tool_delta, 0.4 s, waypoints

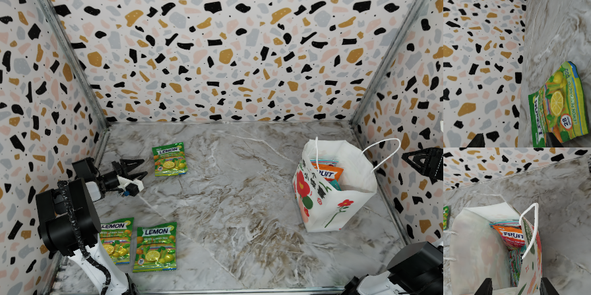R 473 517 390, -33 59 74, 91 40 8, 39. L -275 758 529, 80 14 58, 9 93 -36, 47. Camera 883, 0 77 63, 100 0 0

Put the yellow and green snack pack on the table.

done
